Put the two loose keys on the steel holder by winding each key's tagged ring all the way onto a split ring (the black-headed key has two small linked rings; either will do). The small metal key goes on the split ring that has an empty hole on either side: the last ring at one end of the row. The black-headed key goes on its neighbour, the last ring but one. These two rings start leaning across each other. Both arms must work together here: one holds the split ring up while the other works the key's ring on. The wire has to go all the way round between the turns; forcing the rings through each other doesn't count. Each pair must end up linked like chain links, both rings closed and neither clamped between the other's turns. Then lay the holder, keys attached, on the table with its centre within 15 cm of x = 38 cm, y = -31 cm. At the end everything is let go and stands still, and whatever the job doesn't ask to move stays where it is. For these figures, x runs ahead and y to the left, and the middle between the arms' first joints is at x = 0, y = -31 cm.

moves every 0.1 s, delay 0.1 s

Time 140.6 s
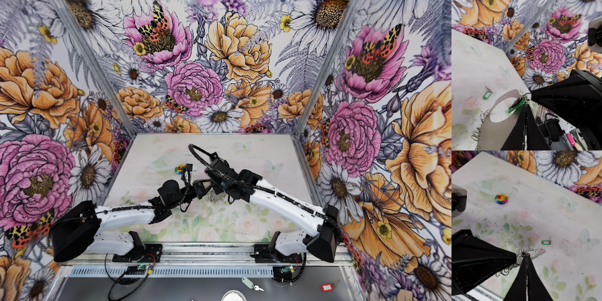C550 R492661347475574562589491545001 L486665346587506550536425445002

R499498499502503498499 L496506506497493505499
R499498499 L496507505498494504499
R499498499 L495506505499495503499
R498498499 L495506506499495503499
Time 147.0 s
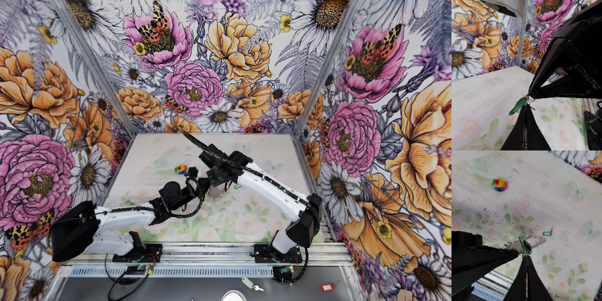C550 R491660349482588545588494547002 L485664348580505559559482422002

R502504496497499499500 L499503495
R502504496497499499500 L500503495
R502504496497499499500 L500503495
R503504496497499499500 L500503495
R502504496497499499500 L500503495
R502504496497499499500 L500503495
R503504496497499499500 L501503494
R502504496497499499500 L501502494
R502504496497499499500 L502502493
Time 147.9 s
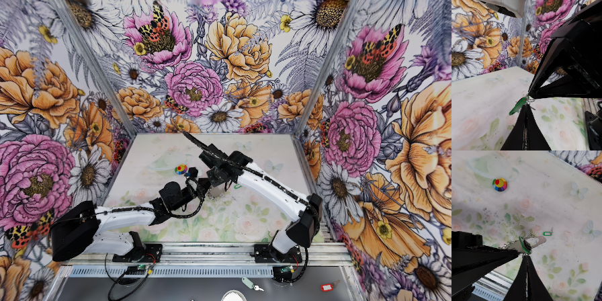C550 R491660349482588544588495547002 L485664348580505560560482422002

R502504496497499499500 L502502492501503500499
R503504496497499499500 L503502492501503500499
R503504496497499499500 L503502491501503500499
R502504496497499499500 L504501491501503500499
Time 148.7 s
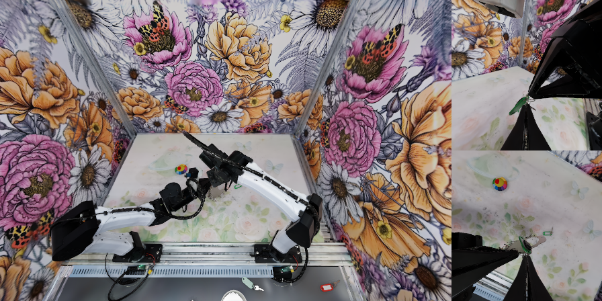C550 R491660349482588544588495547002 L485664348579505561561482423002

R502503497 L503501491501504500499
R502503497 L503501491502504500499
R502503497 L503501491502504500499
R502503497 L503501492502504500499
R502503497 L503501492501504500499
R502503497 L503501492501504500499
R502503497 L503501492501504500499
R502503497 L503501492501504500499
R502503497 L503501492501504500499
R502503497 L503501492507504503499
R502503497 L502501493513504507499
R502503497497499499500 L502501493517504510499
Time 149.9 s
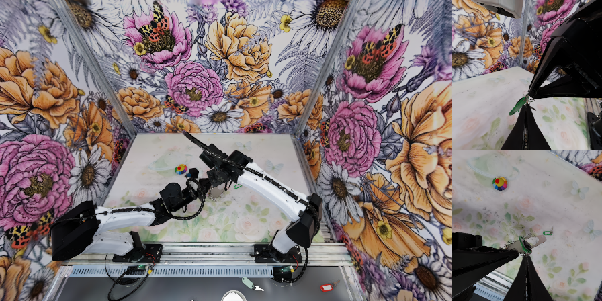C550 R491660349482588544588495547002 L485664348579505561561485423002

R502503497497499500500 L502501493520504511499
R502503497497499500500 L502501493522504511499
R502504497497498500500 L501501494522504512499
R502504497497498500500 L501500494523504512499
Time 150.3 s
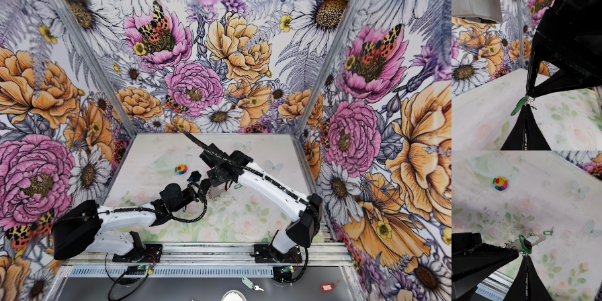C550 R491660349481588543588495548002 L485664348579503562561504421002

R502504497497498500500 L501500494522505512499
R502503497497499500500 L501499494523505512499
R501503497497499500500 L501499494523505512499
R501503497497499500500 L500499494523505512499
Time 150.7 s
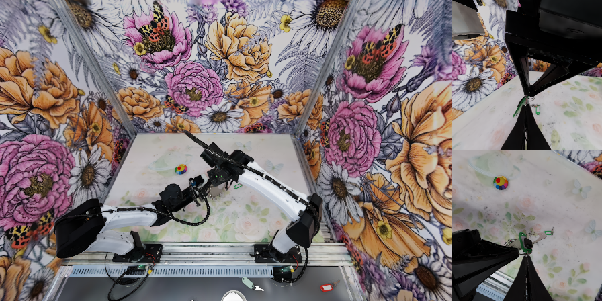C550 R491660349481589542588496548002 L485664348579501561559526424002

R501503497497499500500 L500499494523505512499
R501503496497498500500 L500498493523505512499
R502503497497499500500 L500498494523505512499
R502502497 L500498493518504508499
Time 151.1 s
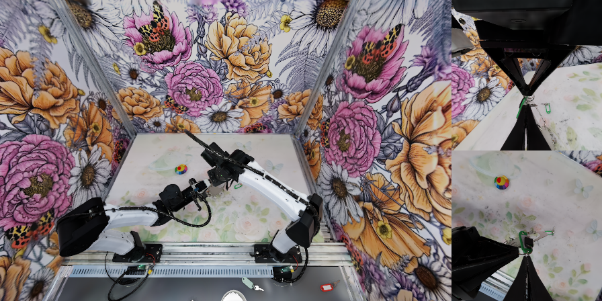C550 R491661349480589541587498549002 L485664348580499560554547430002

R502502497 L501498493512504505499
R501502497 L500497493508504502499
R502502497 L501497493505504500499
R502502497 L501498493504504499499
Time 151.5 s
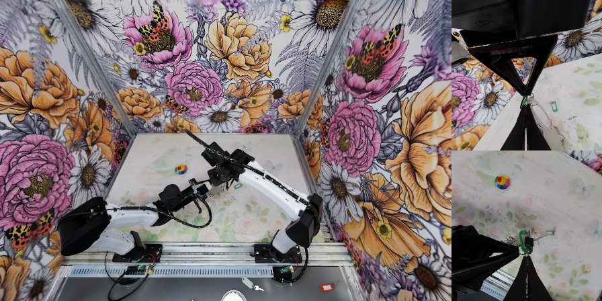C550 R491661349479589540587499549002 L485664349580498560550557435002

R502502497 L501497493503505499499
R502502497 L501497493503505499499
R502502497 L501497493503505499499
R502502498 L501497493503505498499
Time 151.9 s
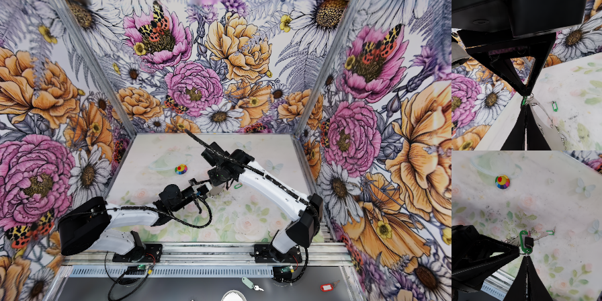C550 R491661348479589540587499549002 L485664349580498560550558435002

R502502498 L501497493503505498499
R502502498 L501497494502504498499
R502501499 L501496495502503498499
R503501500 L501496496502502499499
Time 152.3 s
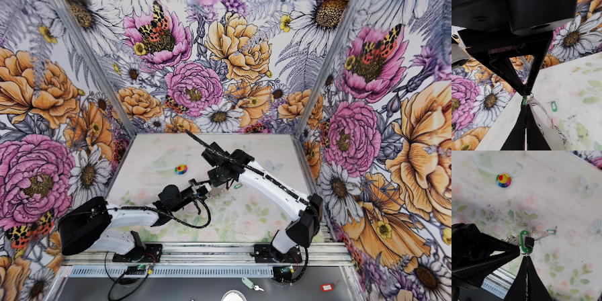C550 R491661348478590538587500550002 L485665348581497558548558435002

R502500501 L501495497
R502500502 L501495498
R502500503 L501495498
R502500503 L501495499
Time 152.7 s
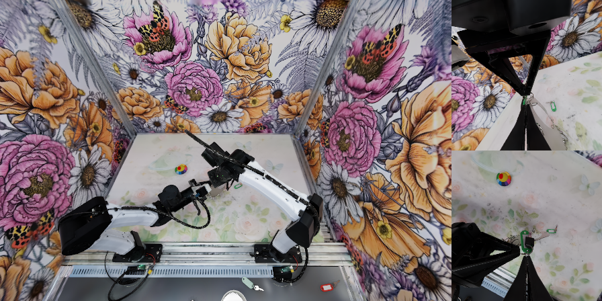C550 R491661347478590537587500550002 L485665347582497557547559435002

R502500503 L500495499
R502500503 L500495499
R502500503 L500495499
R502500502 L500495499
R502500503 L500495499
R502500503 L500494498504501500499
R502500503500500498500 L500494498507501502499
R502500503 L500493497510501504499
R502500502499500498500 L500493497512500505499
R501502502498501497500 L499494496513500506499
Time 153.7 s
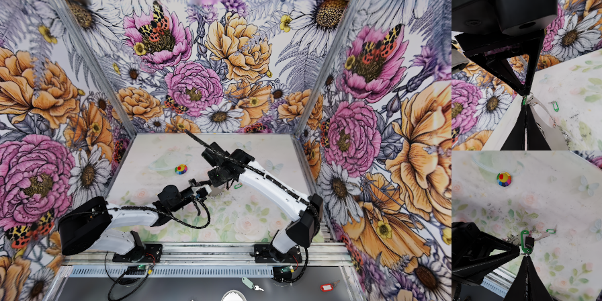C550 R491661347478590538586500550002 L485664347582496557546564438002

R501503503497501497500 L499495496513501507499
R501505503495501496500 L499496496515501508499
R501506502494501495500 L500497496517501510499
R502504501493501495500 L500496496519501510499
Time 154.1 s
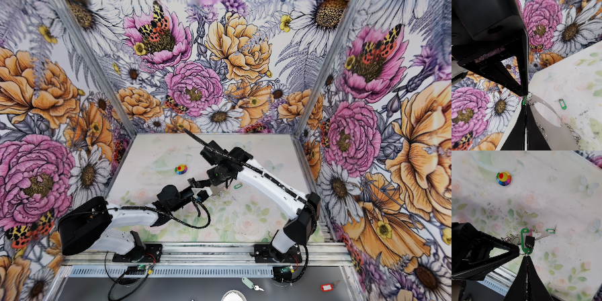C550 R490660348480591536586499551002 L484664348582495557541574447002

R503503501492501495500 L501495495520502510499
R504504500492501495500 L502495495520502510499
R505505500491501495500 L503496495520502511499
R506506499493501495500 L504497495515503508499
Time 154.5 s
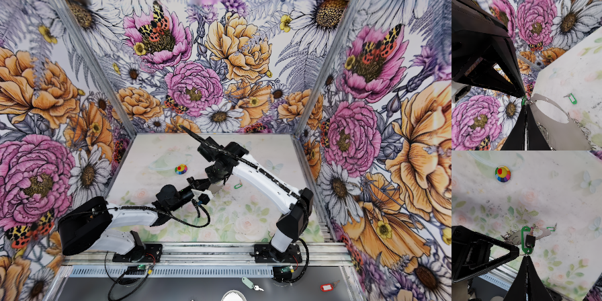C550 R490659348483593531586499550002 L484663348582493556534585460002

R506506499494501496500 L503497495510503505499
R506506499496501497500 L503496495506503502499
R505506499497501498500 L503496495504502501499
R504506500497501498500 L502496496503502500499
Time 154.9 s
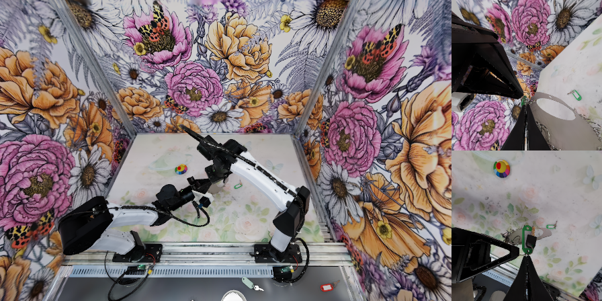C550 R490660348485595528586499551002 L484663347584494554528590468002

R504506500498501498500 L502496497502502499499
R504505500498501498500 L502496497
R504505501 L501496497
R503505501 L501496498
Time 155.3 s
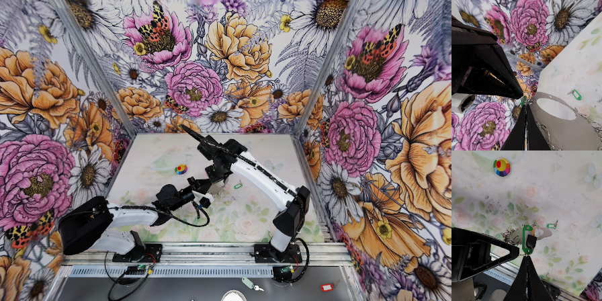C550 R490660348485595527586500551002 L484663347584494554527591468002

R502504501 L501495498
R502503500 L501494499
R502503501 L500494499
R501502501 L500494499
R501502500 L500494499
R501502500 L500494499
R501502501 L500494499
R502502501 L500494499
R501502501 L500494499
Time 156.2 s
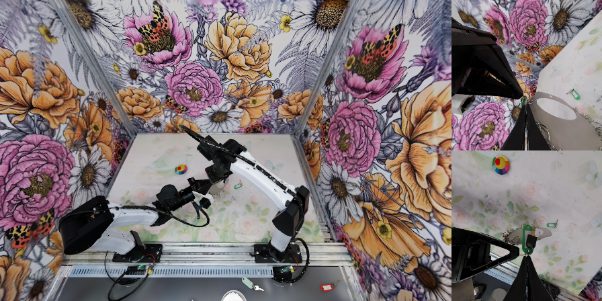C550 R490661347485595526586500551002 L485664347585494553526591468002

L500494499
hold
R500498501
R500498501 L499500502
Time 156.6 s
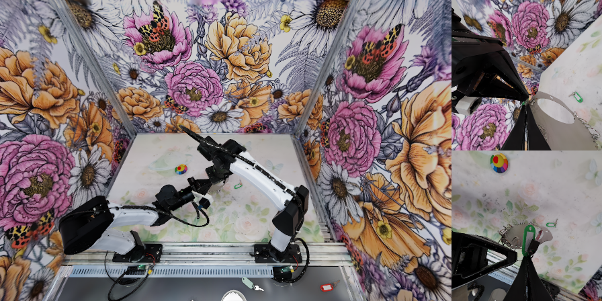C550 R491661347486596525586499550002 L485662346585492552528591469002

R500498501 L499500502
R500498500
R500498500
R500498500
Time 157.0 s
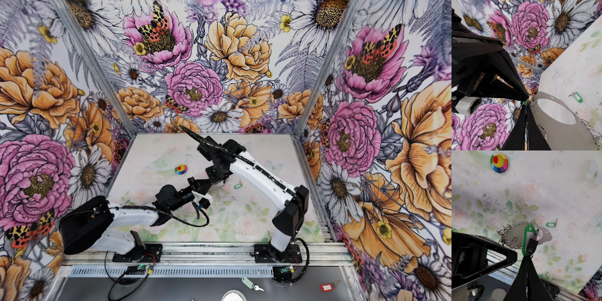C550 R491661348486596525586499550002 L485662346585492552528591469002

hold
R500498500
L499501501504499503499
R500498501 L499501502508499505499
R500498501 L499501502512499507499
L499502502514499509499
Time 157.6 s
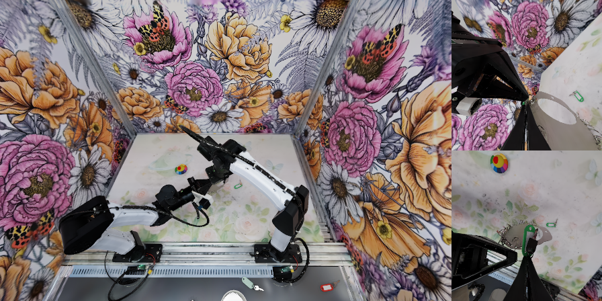C550 R491661348486596526586499550002 L485662346585492552526592472002

L498502503515500509499
L498503503516500510499
L499503503512500508499
L500504502508500506499
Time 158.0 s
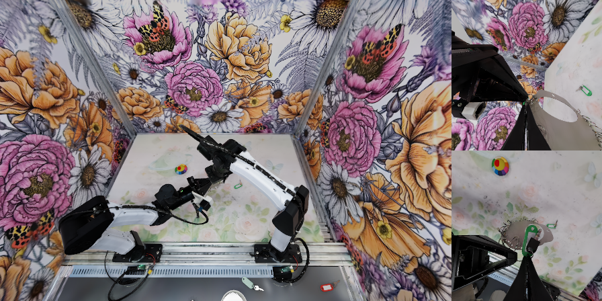C550 R490661348485595527586499550002 L484662346585491551520597484002

R501501499 L500504501505500504499
R501501499 L500505501503501503499
R501501498 L500505501
L500504501
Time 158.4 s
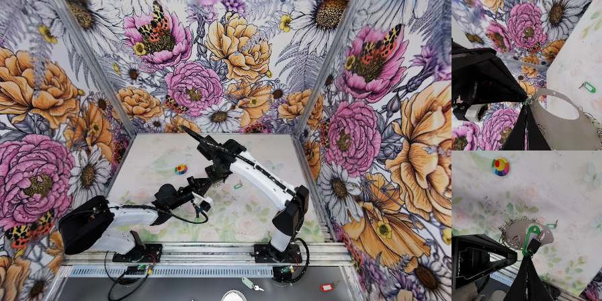C550 R490661348485595527586499550002 L484662346586491550517598489002

L500504501
L500504501
L500504501
L500504501
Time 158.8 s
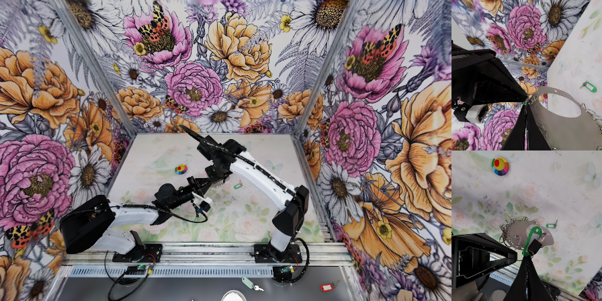C550 R490661348486595527586499550002 L484662346586490549517598490002

L499504502
L499504502
L499503502
L499503501
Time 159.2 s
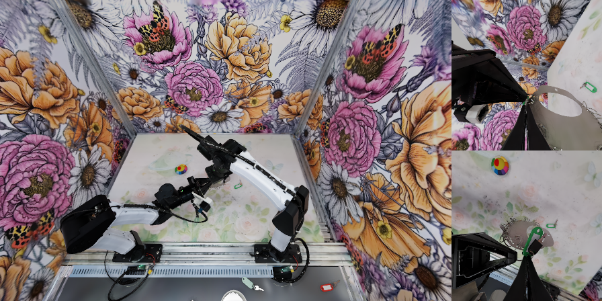C550 R490661348486595526586499550002 L484662346587490549517598491002

L499503501
L499503501
L500503501
R500500500500500500509 L500503501
L500503501
L500503501
L499503501
L499502501
L499502501
L500503501
L500502501
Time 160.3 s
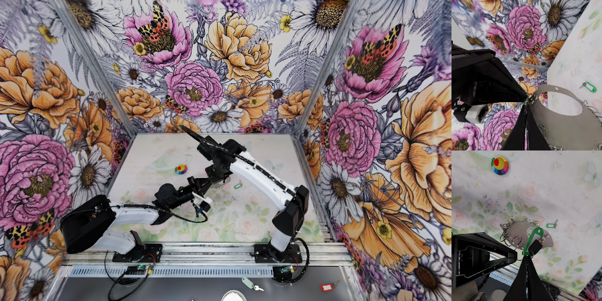C550 R490661348486595526586499550002 L484662346587490549516598490002

L500502501
L500502501
hold
hold
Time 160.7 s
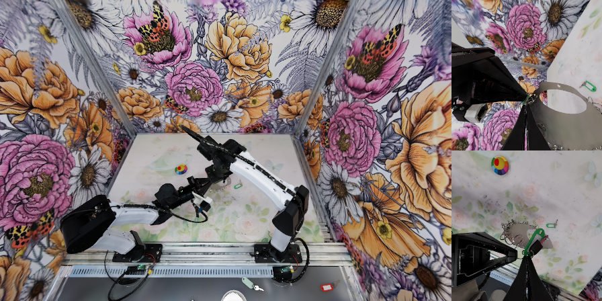C550 R490661348486595526586499550002 L484662347586491550516598490002

hold
hold
hold
hold
R501500500500500500514
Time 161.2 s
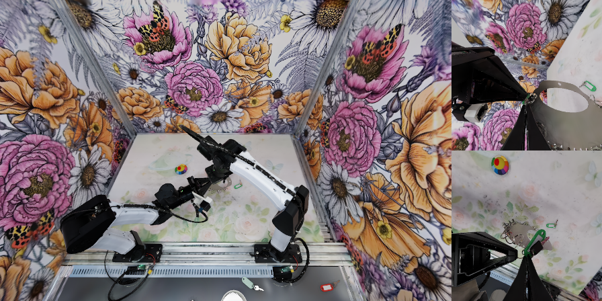C550 R490661348486595526586499550002 L484662347586491550516598490002

R501500500500500500507
hold
R497497505 L502502498
R497496506503500501500 L502502498
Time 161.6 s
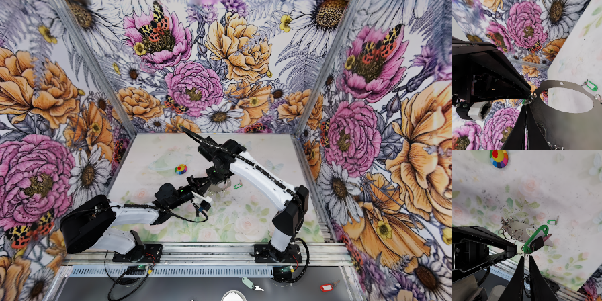C550 R491662346487597523586500551009 L484662347585490551517598490002

R497496505503500501500 L502502498
R496496505503500501500 L502502498
R497496505503500501500 L501502498
R498497505 L501502498
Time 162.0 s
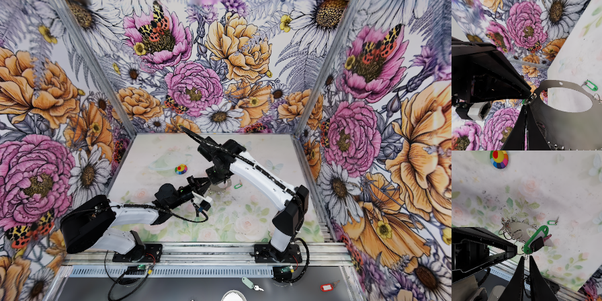C550 R491662346487596523586500551008 L484662347585490551517598490002

R498497504 L501502499
R499497503 L501502499
R499498502 L501502499
L501502499
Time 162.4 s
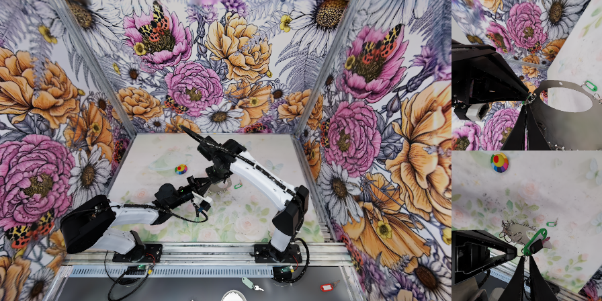C550 R491661347486596525586499550008 L484662347586490550517598490002

L500502500
L500502500
hold
hold
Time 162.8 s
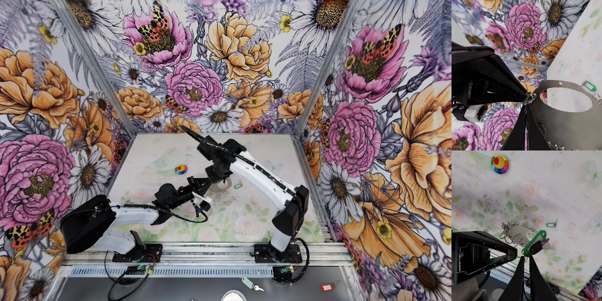C550 R490661348486596526586499550008 L484662347586491550516598490002

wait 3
R501499499
R501497498
R502494497
R502490497
R503489496
R504489495
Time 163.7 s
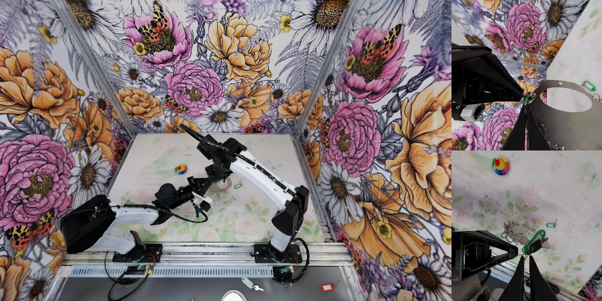C550 R490659348485595526586499550008 L484662347586491550516598490002

R505494495
R504497495
R503500496
R502500497
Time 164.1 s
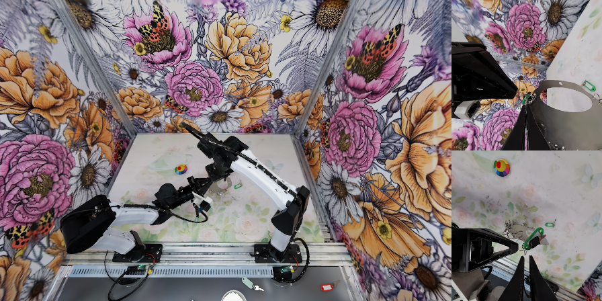C550 R491657347485595526586499550008 L484662347586491550516598490002

R501499498
R501499498
R501499498
R501500498
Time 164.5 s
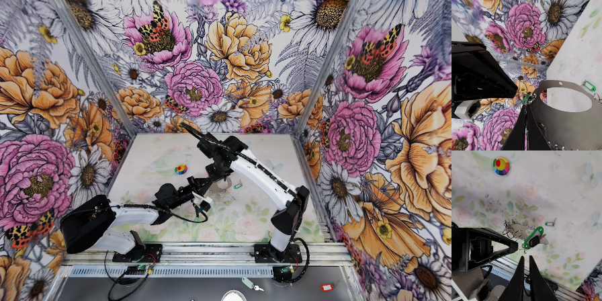C550 R491657347486596526586499551008 L484662347586491550516598490002

hold
hold
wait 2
R503499500503501502500 L500501500493500496499
R505500501505501504500 L500501500486500492499
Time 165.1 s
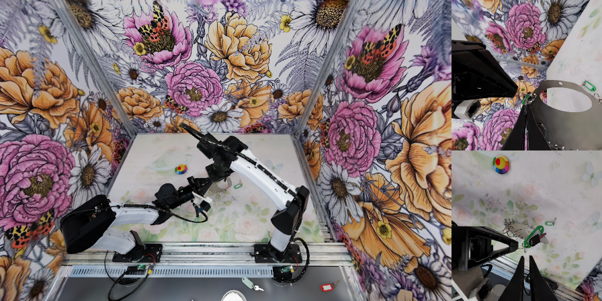C550 R491657347486596525586499551008 L484662347586491550517598489002

R506500501508500505500 L500501500480500488499
R506496502510500507500 L500502500477499487499
R503492504512500509500 L500502500476499486499
R500492504512500509500 L500502499475499485499
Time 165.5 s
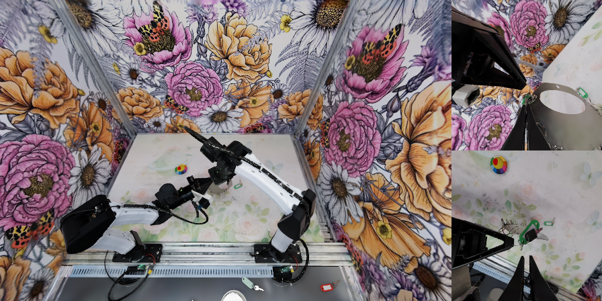C550 R494659346485594529586498550008 L484663348585492552526593473002

R498494504512500509500 L499500499475499485499
R497495503512500508500 L499500499475499485499
R497495503512500508500 L499499498475499485499
R497494504512500509500 L500499498475499484499
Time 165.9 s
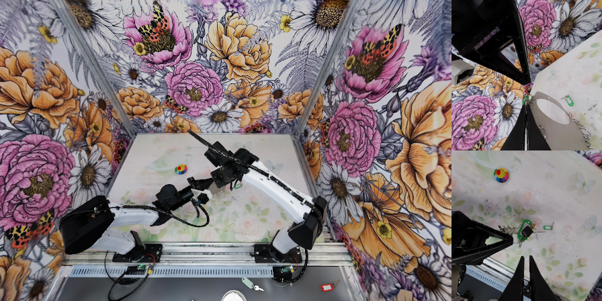C550 R495659345480590538586498551008 L484664348584494555537580452002

R497493504513500509500 L500500498475499484499
R497493504513500509500 L500500499475499484499
R496493504513500509500 L500499499475499485499
R496493505513501510500 L500498499475499485499
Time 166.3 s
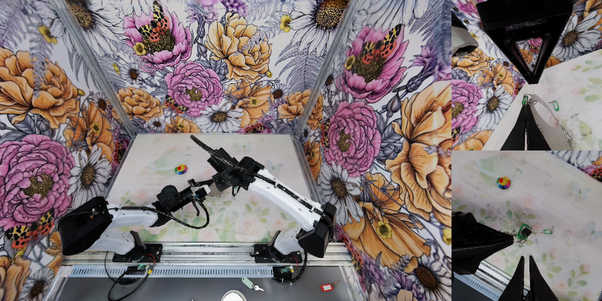C550 R495660344475586546586498551008 L484665347582496557547560436002

R497493505513501510500 L501496498475500484499
R496493505512501510500 L501495499475500484499
R496492505512501510500 L502495499475499484499
R496492505513501510500 L502494499476499484499
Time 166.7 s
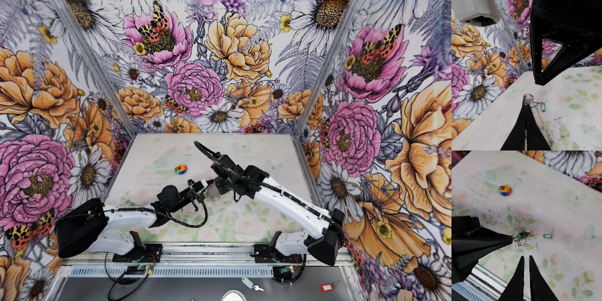C550 R495661344471580553586497551008 L484666347581500558554535424002

R496493505513501509500 L503495498476499484499
R496492505513501509500 L502495498476499484499
R496491506513501510500 L502495498476499484499
R496491506513501510500 L502493498476500484499
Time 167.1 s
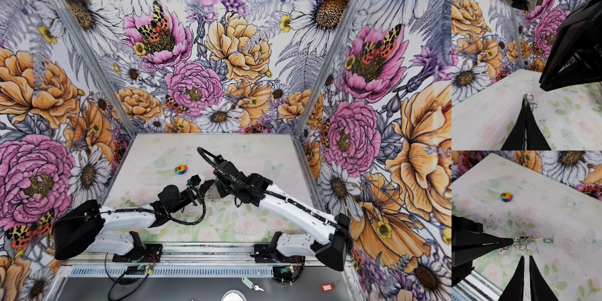C550 R495661344467573560586497551008 L484666347581503559559508419002

R495491505513501510500 L502493498476500484499
R494490504513500510500 L502493498476500484499
R493491504513500510500 L502494498476500484499
R494491504513500510500 L503494498476500485499
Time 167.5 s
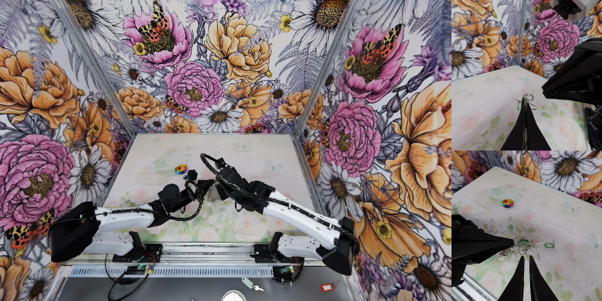C550 R494662344463565566586498551008 L484666347581506559559480422002

R493490504514501510500 L503494497476500485499
R493489504514501510500 L503493497477500484499
R493488504515500508500 L503493497477500484499
R494488504517499506500 L503493497476500484499
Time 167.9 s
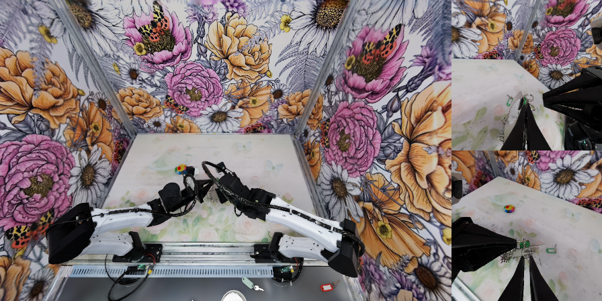C550 R493663343460557571586497551008 L484666347580509559556454431002

R495487504514499504500 L503492497483501488499
R497487504510500504500 L503491497490501492499
R498486505507501505500 L503492497496502496499
R499489504505501505500 L503492497499502497499
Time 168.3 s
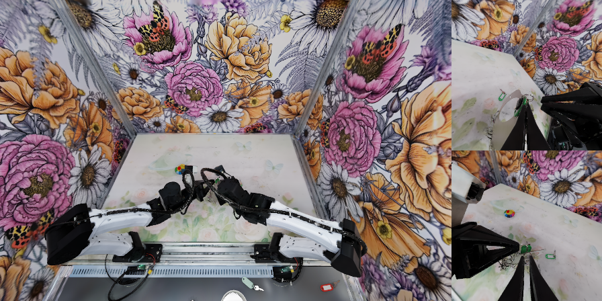C550 R492663344459550576585493552008 L484667346581512558552438441002

R499491503504500504500 L503491497
R499492502504500504500 L503490497502502498499
R500494501503500503500 L502490498
R500496501 L501492499
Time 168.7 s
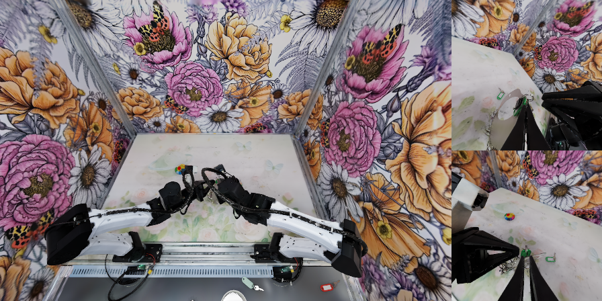C550 R492661344457547577586493551008 L484666346581512557550436442002

R500498501 L501496499
hold
hold
hold
